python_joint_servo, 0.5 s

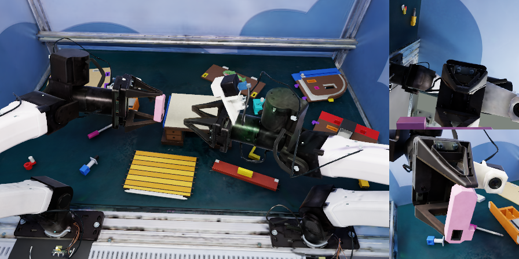R joints 54 48 21 27 -18 3, 147 -16 244, 31 95 -3, 95 -31 -7, 41. L joints -21 52 33 -1 63 -82, 177 74 241, 7 -98 -17, 20 -15 97, 68. Camera -296 -34 686, 67 3 -74, 4 -100 0
right.servo_j([0.937, 0.835, 0.367, 0.463, -0.315, 0.059])
right.gripper.move(0.041)
left.servo_j([-0.364, 0.904, 0.568, -0.009, 1.104, -1.434])
left.gripper.move(0.068)

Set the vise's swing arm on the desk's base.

right.servo_j([0.939, 0.896, 0.369, 0.558, -0.316, 0.073])
right.gripper.move(0.042)
left.servo_j([-0.379, 0.975, 0.601, 0.156, 1.208, -1.405])
left.gripper.move(0.026)
